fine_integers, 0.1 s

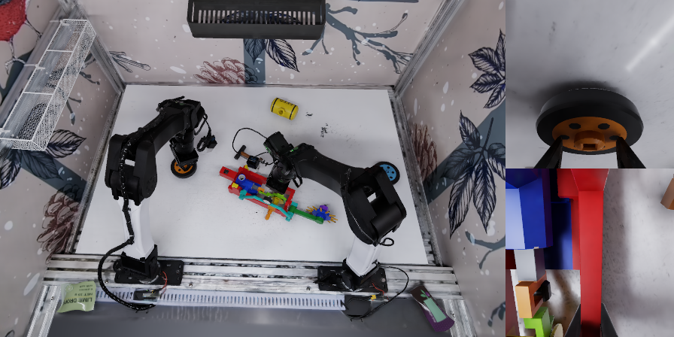R 288 -68 33, 10 23 -97, 92 -40 0, 12. L 356 246 40, -13 23 -97, -86 -50 -1, 46. Camera -100 -22 908, 45 3 -89, 4 -100 -1
28835,-6822,3261,-24998,-16303,-3227,1189,35633,24625,3951,-25881,14890,3386,4566

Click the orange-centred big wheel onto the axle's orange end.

28842,-6817,3260,-24979,-16327,-3228,0,35661,24622,3929,-25872,14893,3352,4566
